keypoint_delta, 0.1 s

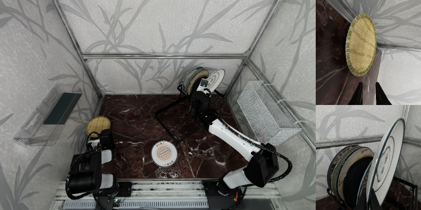R 245 525 551, 36 5 93, 93 2 -37, 5. L -363 814 431, -53 42 74, -20 -90 38, 18. Camera 897, 0 77 64, 100 0 0

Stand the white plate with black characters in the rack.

R506492505505486499496491503 L497510501486494492492503493
